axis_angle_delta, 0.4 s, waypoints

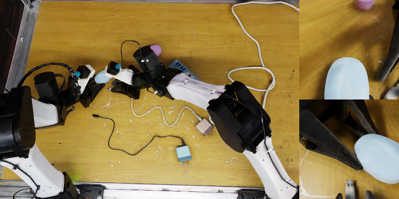R 361 195 18, -1 85 -52, 99 -6 -11, 25. L 378 256 18, 64 -64 -42, -70 -71 0, 38. Camera 49 59 793, 33 2 -95, 3 -100 -1

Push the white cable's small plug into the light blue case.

right position: -0.2 -0.1 -0.4; rotation: 0.83 -0.48 0.28 0.2; gripper: 2.6
left position: 0.0 0.0 0.0; gripper: 3.1
